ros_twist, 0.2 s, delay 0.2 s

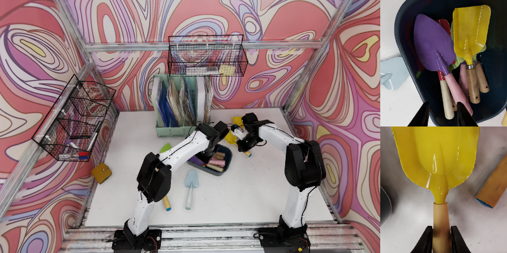R 407 -204 49, 18 11 -98, 55 -84 1, 22. L 321 2 115, 18 0 -98, 75 -64 14, 33. Camera -102 69 872, 63 1 -78, -1 -100 -2

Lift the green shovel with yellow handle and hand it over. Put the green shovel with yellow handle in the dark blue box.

right_twist: {linear: {x: -0.015, y: 0.049, z: 0.108}, angular: {x: 0.00, y: 0.13, z: 0.42}}
right_gripper: {position: 0.007}
left_twist: {linear: {x: 0.003, y: 0.110, z: 0.000}, angular: {x: 0.04, y: 0.10, z: -0.48}}
left_gripper: {position: 0.037}
